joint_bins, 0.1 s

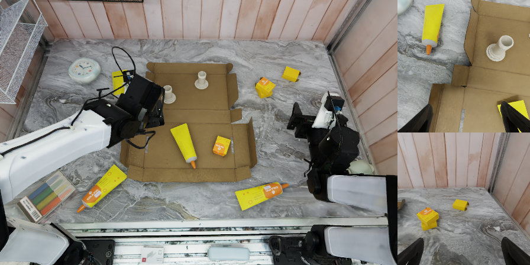R joints -4 84 13 63 5 -2, 364 -340 132, 98 -14 -16, -14 -99 4, 93. L joints -33 92 60 -27 -23 -37, 360 149 107, 61 8 -79, 17 -99 3, 82. Camera -5 8 702, 45 -3 -89, -2 -100 3

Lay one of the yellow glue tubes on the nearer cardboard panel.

128 128 128 128 128 128 255 124 139 145 111 135 118 224
